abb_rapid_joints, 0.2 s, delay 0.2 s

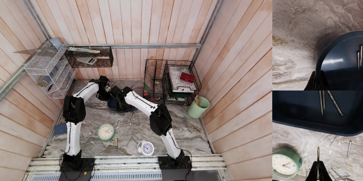R joints 47 123 114 -72 1 41, 313 22 119, 11 9 -99, 9 -99 -8, 2. L joints -14 131 110 -61 9 -12, 459 161 55, 11 -19 -98, -7 -98 18, 5. Camera -119 -63 882, 63 -1 -77, -2 -100 -1
T_ROB_R: MoveAbsJ [46.7,123.2,113.8,-72.0,1.3,41.2], vmax, fine, tool0;
T_ROB_R: g_MoveTo 2.3;
T_ROB_L: MoveAbsJ [-14.2,130.6,110.5,-60.5,9.4,-11.9], vmax, fine, tool0;
T_ROB_L: g_MoveTo 5.5;

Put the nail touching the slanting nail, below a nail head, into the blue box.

T_ROB_R: MoveAbsJ [40.3,127.2,119.8,-68.7,2.2,19.1], vmax, fine, tool0;
T_ROB_R: g_MoveTo 0.0;
T_ROB_L: MoveAbsJ [-14.4,131.0,110.4,-60.4,8.4,-12.8], vmax, fine, tool0;
T_ROB_L: g_MoveTo 0.0;
